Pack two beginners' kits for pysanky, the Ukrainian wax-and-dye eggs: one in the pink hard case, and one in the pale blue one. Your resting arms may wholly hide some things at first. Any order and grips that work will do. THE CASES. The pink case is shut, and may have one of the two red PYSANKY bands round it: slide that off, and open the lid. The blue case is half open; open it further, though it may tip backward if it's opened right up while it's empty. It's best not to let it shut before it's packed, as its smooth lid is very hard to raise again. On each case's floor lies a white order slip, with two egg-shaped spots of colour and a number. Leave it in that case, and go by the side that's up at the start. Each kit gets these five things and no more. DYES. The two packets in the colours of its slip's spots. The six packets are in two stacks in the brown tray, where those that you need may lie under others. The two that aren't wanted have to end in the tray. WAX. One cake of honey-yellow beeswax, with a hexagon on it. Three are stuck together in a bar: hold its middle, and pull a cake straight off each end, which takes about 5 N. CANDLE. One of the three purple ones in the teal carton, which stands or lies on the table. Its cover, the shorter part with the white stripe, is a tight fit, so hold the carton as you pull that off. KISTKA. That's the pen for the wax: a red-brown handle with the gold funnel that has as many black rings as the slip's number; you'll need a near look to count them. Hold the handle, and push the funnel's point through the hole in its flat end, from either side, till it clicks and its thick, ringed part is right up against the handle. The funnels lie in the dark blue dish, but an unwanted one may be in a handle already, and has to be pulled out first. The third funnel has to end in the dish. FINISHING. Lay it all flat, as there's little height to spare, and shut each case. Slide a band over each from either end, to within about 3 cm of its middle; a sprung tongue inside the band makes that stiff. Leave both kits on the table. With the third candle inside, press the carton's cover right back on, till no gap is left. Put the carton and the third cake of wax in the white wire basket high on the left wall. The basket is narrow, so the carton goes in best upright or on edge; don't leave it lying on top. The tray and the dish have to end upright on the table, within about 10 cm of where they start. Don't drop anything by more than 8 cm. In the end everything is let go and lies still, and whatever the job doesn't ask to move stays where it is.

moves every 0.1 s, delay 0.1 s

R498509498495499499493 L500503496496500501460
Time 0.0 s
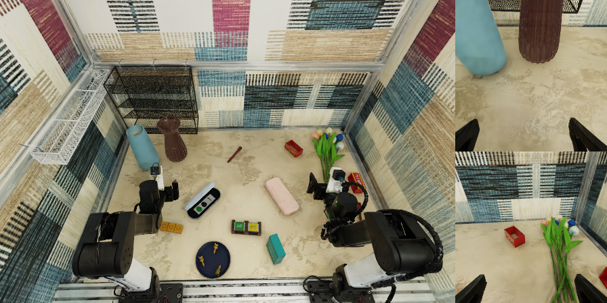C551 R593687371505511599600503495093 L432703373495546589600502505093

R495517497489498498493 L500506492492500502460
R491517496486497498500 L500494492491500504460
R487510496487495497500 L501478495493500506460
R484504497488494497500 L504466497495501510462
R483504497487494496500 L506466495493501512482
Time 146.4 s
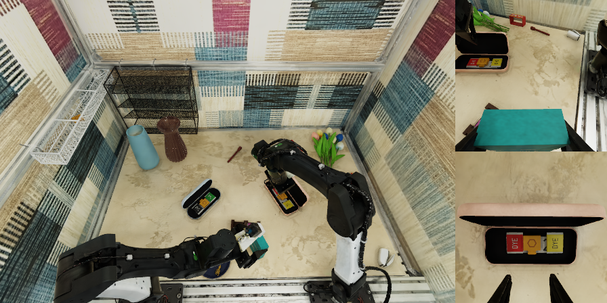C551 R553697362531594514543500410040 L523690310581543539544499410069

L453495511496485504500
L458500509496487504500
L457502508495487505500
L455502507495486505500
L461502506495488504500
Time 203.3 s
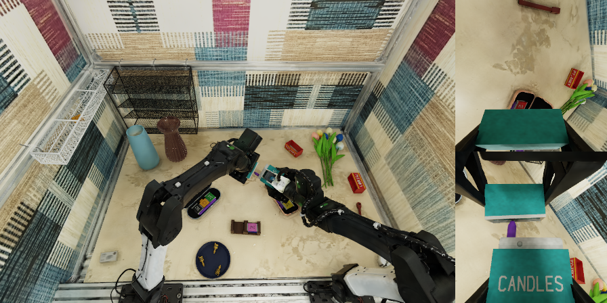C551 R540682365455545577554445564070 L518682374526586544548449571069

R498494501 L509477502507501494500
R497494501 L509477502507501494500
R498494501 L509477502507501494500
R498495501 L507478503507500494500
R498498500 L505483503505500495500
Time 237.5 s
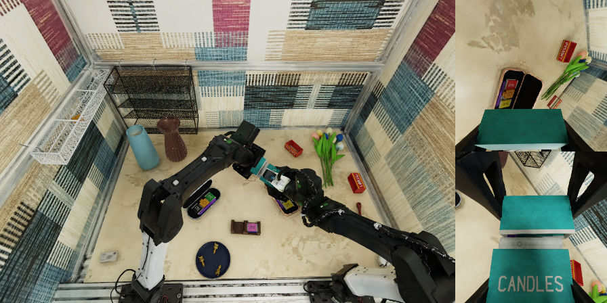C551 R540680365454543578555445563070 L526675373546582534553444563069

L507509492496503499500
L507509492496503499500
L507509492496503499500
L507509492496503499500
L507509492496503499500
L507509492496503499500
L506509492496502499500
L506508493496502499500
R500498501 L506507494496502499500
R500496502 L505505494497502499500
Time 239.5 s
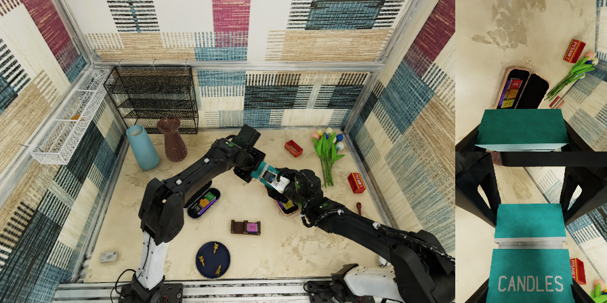C551 R540682365454545577554445564070 L527680372547583531551446567069

R500494502 L476484510509487506500
R500495501 L474484511509486507500
R501496501 L473485511509486507500
R502497502 L473486512508486507500
R503498501 L473487511508487507500
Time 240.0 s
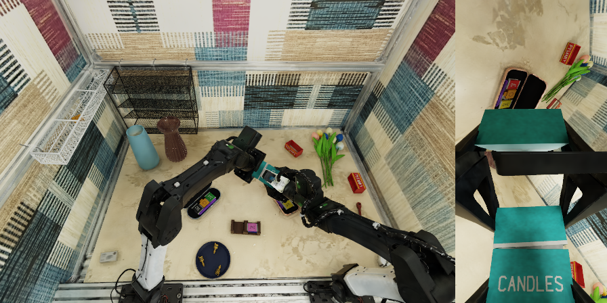C551 R539681365452542577554445564070 L527678371544582536549444567069

R503499501 L474487512507488507500
R503499501 L475488511507489506500
R503499501 L475488511507490506500
R503499501 L475488511507490506500
R502499500 L475488511507491507500
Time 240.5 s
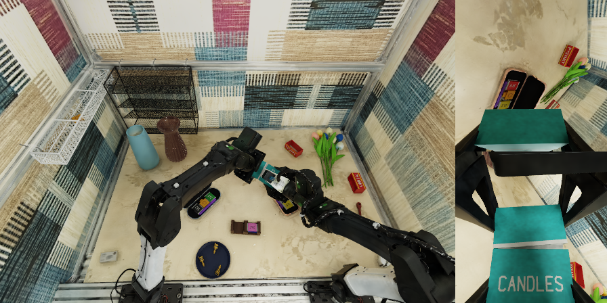C551 R539680365452542577554445564070 L526678371544582537547444568069

R502500500 L476489511506491507500
R502503500 L478493511506492507500
R503507500497501498500 L481497509504493507500
R503509499497501498500 L484500509503494506500
R502509498496500498500 L490499508503496503500
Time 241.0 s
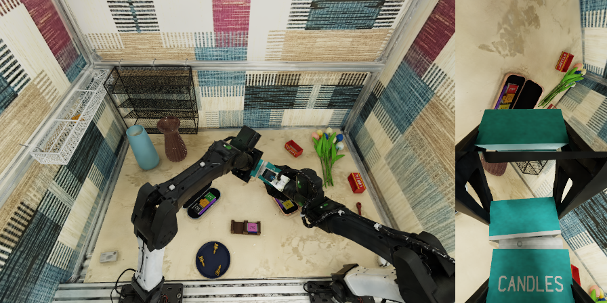C551 R539678366452539579555444562070 L522676372539582542546443569069

R501509498496500498500 L496497507503498501500
R500507497497499499500 L501497504
R499505498 L503497502
R499503499 L504497502
R498502499 L504497501
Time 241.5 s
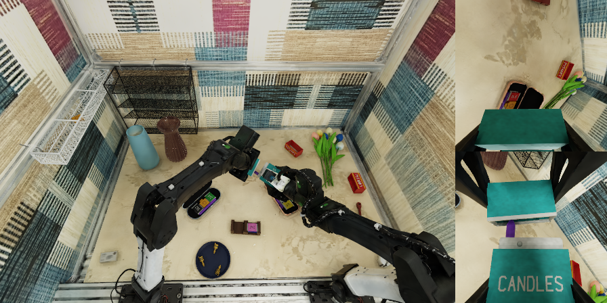C551 R540680365454542578555444562070 L520676373534583544546444569069

R498502499 L504497501
R498502499 L504498501
R498502499 L503498500
R499502499 L502499500
L502499499
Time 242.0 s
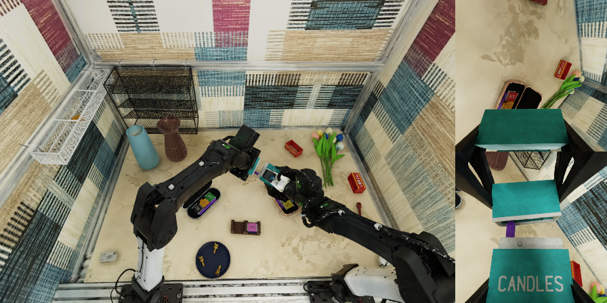C551 R539680365453542578554444563070 L520675374535582545545443569069

hold
hold
hold
hold
hold
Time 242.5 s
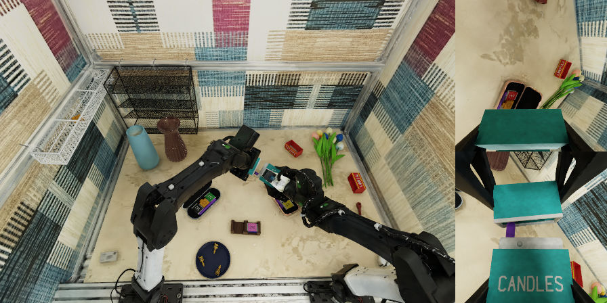C551 R539680365453542578554445563070 L520675374536582545545443568069

L500500500501499502500
L499500500502497503500
L500500500503496505500
L503500498504496506500
L504500498503497504500
L503501498502497504500
L502502499501496503500
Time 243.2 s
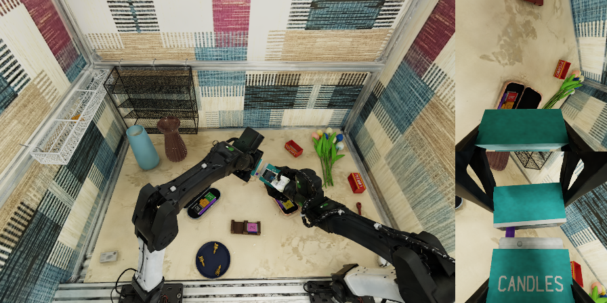C551 R539680365453542577554445563070 L522675373532581548547442566069

L501502499501496503500
L501504499500497502500
L501505499499498502500
L501505499
L501505499
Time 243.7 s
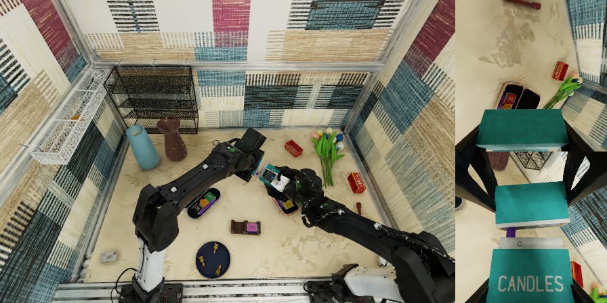C551 R539680365453542577554445563070 L522674373530581551547441566069

L501506499
L501506499
R501502500 L501507499
R501503500 L501507499
R501503500 L502507499
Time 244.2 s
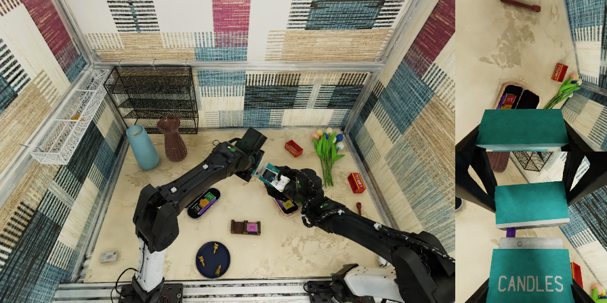C551 R539679365452541578554445563070 L522674373529581551546441566069

R501502500 L501506499
L501504500
L500502500
hold
hold
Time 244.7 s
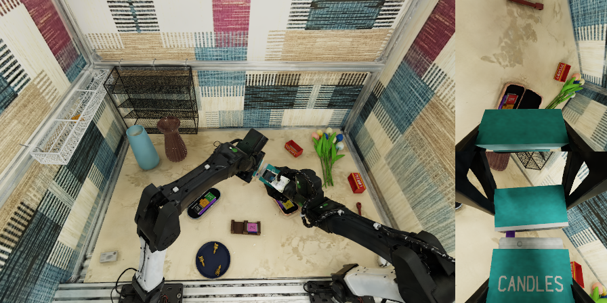C551 R539680365453542577554445563070 L522675372529581550547442567069

hold
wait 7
L500502500
L500503499
L500504499
L500505498
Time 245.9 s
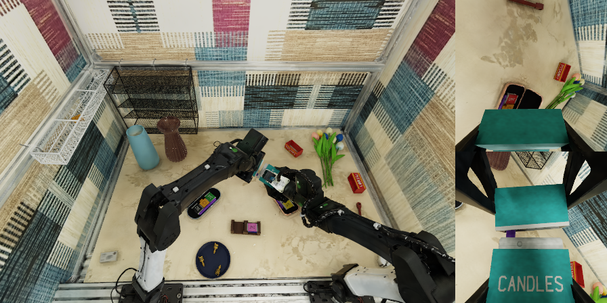C551 R539680365453543577554445564070 L522675372529582550547442567069

R500498501 L501505498499500501500
R499497501 L502503497
R499497501 L504502497
R499497501 L506502496500501501500
R500497501 L506502496
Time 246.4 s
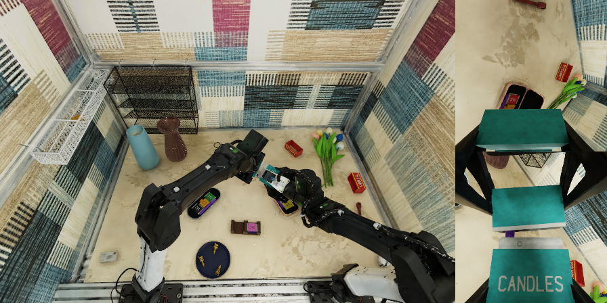C551 R539681365453543577554445564070 L523676372528582550547443567069

R499497501 L506501497500502500500
R499497501 L504500498
R499497501 L504499498
R500497501 L505499498
R499497501 L504499498
R499497501 L504499498
R499498501 L504499498
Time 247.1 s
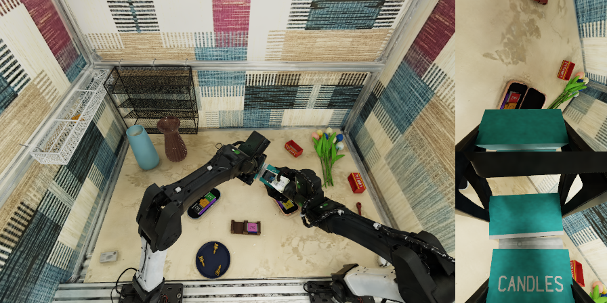C551 R539681365453543577554445564070 L524677371529582549548444567069

L503499499
L503499499
L503499499
L503499499
L503499500
L503499500
L502499499
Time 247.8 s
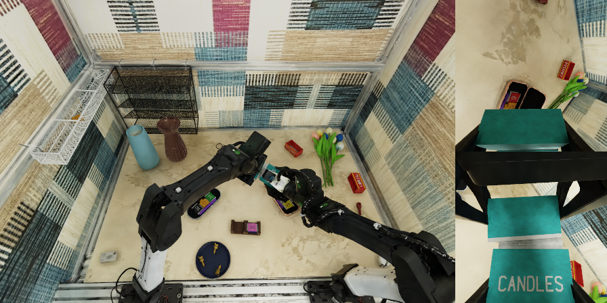C551 R539680365453543577554445563070 L524677371529582549548443567069

L502499499
hold
hold
hold
hold
L501500500
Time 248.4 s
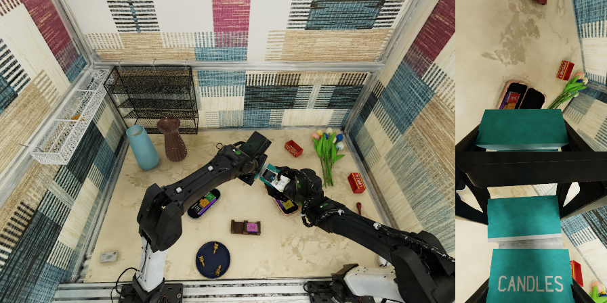C551 R540680366453542578555445563070 L524677371528582550548443567069

L502499500
L502499501
L502499501
L503500501
R499501498 L503500501
R499502498 L503500501
R499502498 L503500500
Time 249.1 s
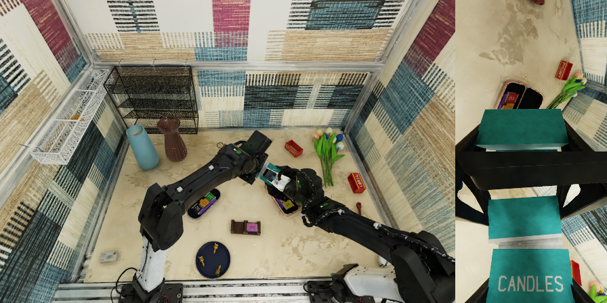C551 R540680366454542578555444562070 L525676372528582550548443567069

R499502498 L502501500500501500500
R499502498 L503501500
R499502498 L503501500
R499502498 L503501500
R499502498 L503501500
R499502498 L503501500
R499501498 L503501500
R499501498 L502500500
hold
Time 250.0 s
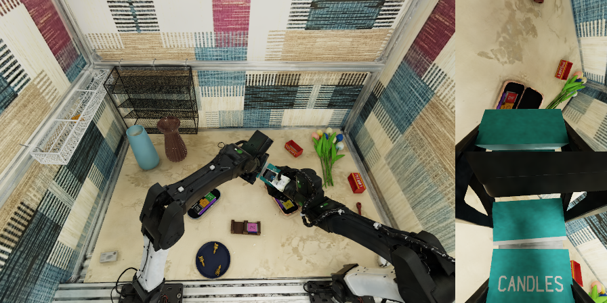C551 R540680366454542578555445563070 L526677372529582550548443567069

hold
hold
L503501499498504499500
L506502496496508498500
L507503497495511496500
L506504498493512496500
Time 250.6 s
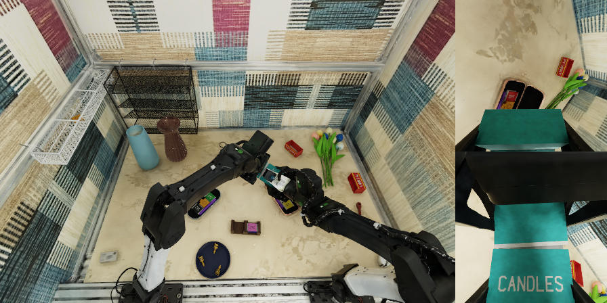C551 R540680366453543578555445563070 L527677372530582548550443565069

L507503497494511495500
L509503496494509496500
R498496501501500501500 L510503493495507495500
R497493501502499502500 L512503491495507495500
R494489501503498503500 L515503487495507495500
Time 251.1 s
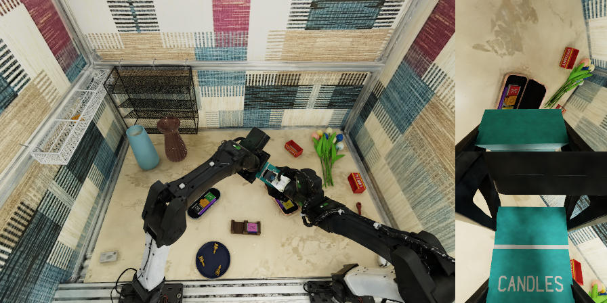C551 R540681366454543578554445563070 L528678372537584541554445564069

R492486501504497504500 L517503484494508495500
R490483502506497505500 L520504482494509494500
R488479502506496506500 L522504479493510494500
R488480502506496505500 L522504480493510494500
R489480502506496505500 L522504480493510494500
R489480502506496505500 L522504480493510494500
R488480502506496505500 L522504480493510494500
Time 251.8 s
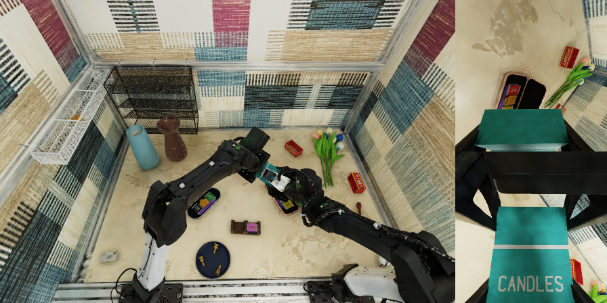C551 R540681366454543578555445563070 L528678372537584540554445563069

R488480501506496505500 L521504479493510494500
R488479501507495505500 L521504479493509494500
R488480501507495505500 L521504479493509494500
R488480501506495505500 L521504479493509494500
R495492500502498502500 L510502490497504497500
R503505499498501499500 L499500501500499500500
R503506499 L499500501
R503505499
R503505499
R503505499498501499520
R503505499498501499520
R504506499498501499513
R504507499498502498500 L496500504
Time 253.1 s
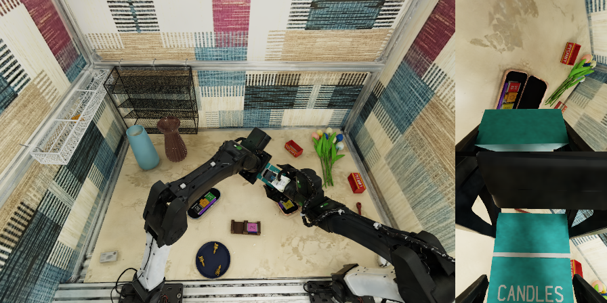C551 R540681365453543577554445563088 L530678370539584539555445563069

R507507495497502498500 L494499506502498501500
R509507492496502497500 L494499505502498501500
R512502485497502497500 L495499504
R515496481498502498500 L496500503
R516494481499502499500 L496500502
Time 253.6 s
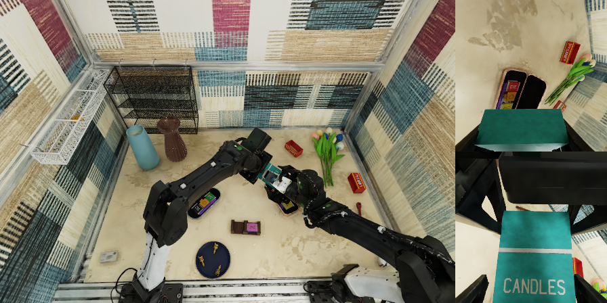C551 R541680363454544577554445564089 L530678371539583539555445563069

R514494484 L496500501
R511502490498502498500 L492499501501498503500
R508509494497502498500 L487497501502497504500
R506512497497502497500 L475491498504495507500
R505511498497502498500 L465486495506494510500
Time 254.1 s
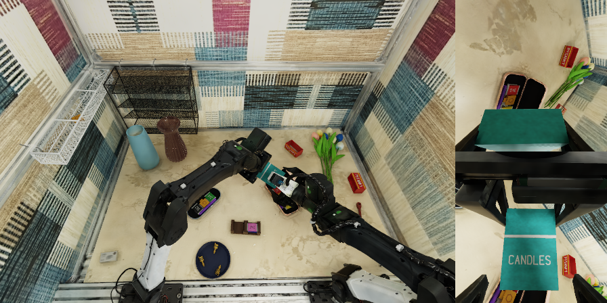C551 R544675358453542578555445563089 L529678372536584542555445563069

R508510498496503498494 L457476491508494511500
R511511498495505499494 L453466490510494512500
R512512497494505499488 L453465490510494512500
R517512497494507500488 L452468490508493513500
R521512497493509501488 L451474488507493514500
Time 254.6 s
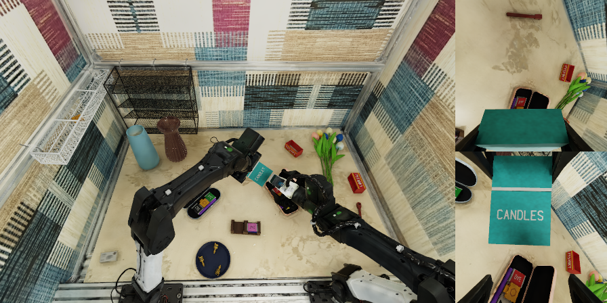C551 R545678357454545577555447564077 L516671370523582553557445561069

R523512496492511502488 L449476487506493516500
R519510496493509501488 L458482487504494513500
R522512495493510501488 L458479488504494513500
R526514495492512502488 L456478487504494514500
R531516494491514502488 L451476486504493516500
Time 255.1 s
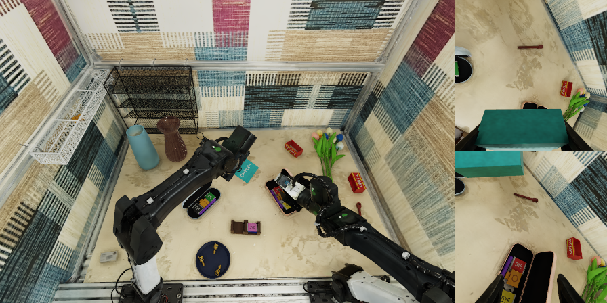C551 R552680356460549578562452562054 L502662368508579560559447561069

R525513495492511502488 L457479487503495514500
R526512495492511502488 L456478486503494514500
R528513494491512502488 L455477486503494515500
R530515492490513502488 L451473485504493516500
R523513492491510502491 L459476487503494514500
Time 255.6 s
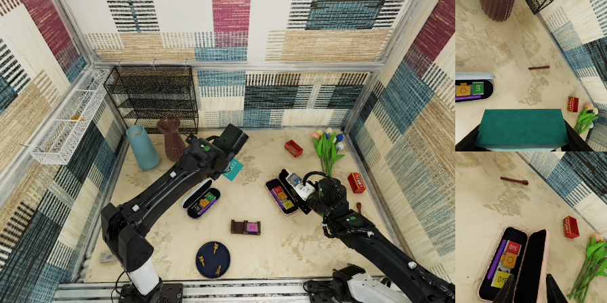C551 R562682355470554579572458556031 L489656366492576564561453563069

R523514492491510502495 L458473487503494514500
R526514492491511502500 L456471486503493515500
R529514492490513503500 L451468485503492516500
R522512492492510503500 L458471486503494513500
R521512492491510503500 L457470485503494514500
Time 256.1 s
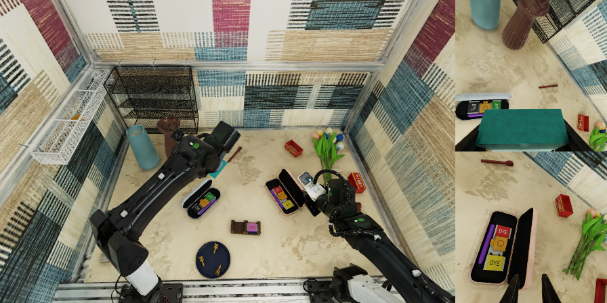C551 R572685353480559578581465548024 L476648364476571566562459567069

R524511492491510503500 L456470485502493515500
R528511491490512504500 L452467484502492516500
R521507493493509503500 L461473486501494513500
R520504494493509503500 L460473485501493514500
R524503494493511504500 L458471485501493515500
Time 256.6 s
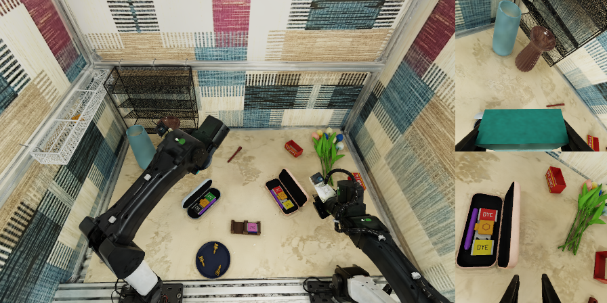C551 R582689350489566574588471539024 L464639362462565566561464570069

R528502495493512504500 L456469485501492515500
R533501495492515504500 L453467485502491516500
R536502494491515505500 L452466484502491516500
R527502495492512504500 L462473485501493514500
R529504494491513504500 L462473483501493514500
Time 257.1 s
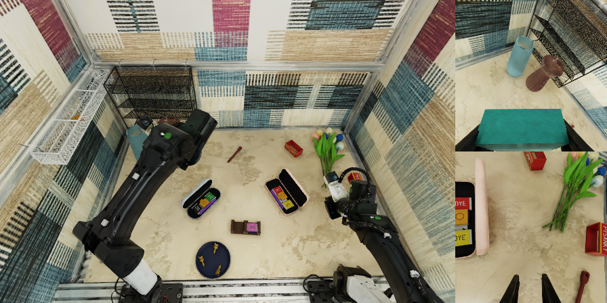C551 R595691348500572569595478524024 L450630361447556564558469575069

R530505493490514505500 L461472482501492515500
R527503495491512504500 L466476483501493513500
R530504495491513504500 L464473483501493513500
R531505494490514505500 L462471482501492514500
R527503495492512504500 L467474484500493512500
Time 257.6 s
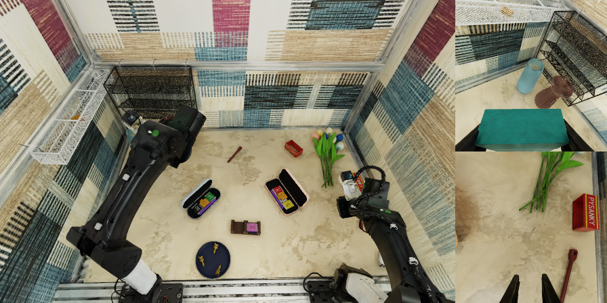C551 R607693346508579560598484509024 L440624359436548560555474579069

R530504494491513504500 L466473484500492513500
R532505493491514504500 L465472483499492514500
R528505494492512504500 L470477485499493512500
R529507494492513504500 L469476483498492513500
R531508495492514504500 L468474482498492513500
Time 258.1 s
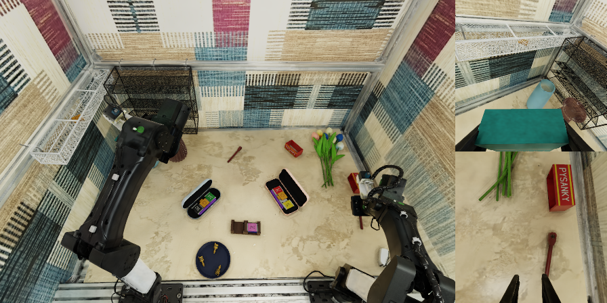C551 R620696344514585551599489492024 L429617357425540554549479584069

R533510496492514503500 L463471481497490514500
R532512496493514503500 L462471481495489514500
R522515495494510502500 L464470483494490513500
R516516496495508501500 L465473485492490513500
R512513498496505500500 L468480489488491512500
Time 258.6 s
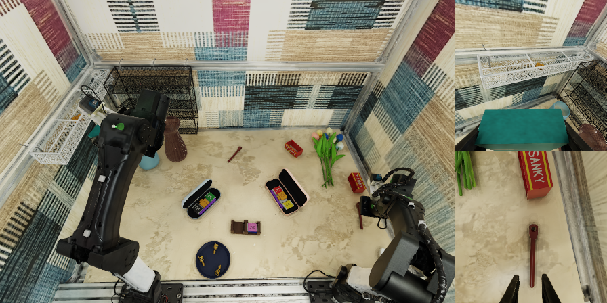C551 R629701342516590541597492478024 L415607353415531543540484590069

R509511498497504500500 L471484493487492511500
R506508497497503500500 L473485495487493509500
R505506497497503500500 L473486495487494508500
R503506496497502500500 L474483499490495506500
R503506496497502500500 L476482503492496506500
